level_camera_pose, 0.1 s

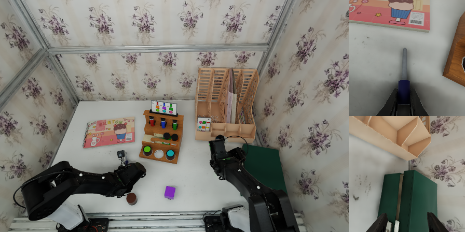R 301 768 404, 69 52 49, 60 -80 0, 51. L -243 852 396, -22 58 78, 96 -3 29, 15. Camera 873, 0 76 65, 100 0 0
R575692351569552549560420500051 L439713349478558578596497529015

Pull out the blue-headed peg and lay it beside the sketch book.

R575692351569552549560420500052 L436713348474556578595501531000
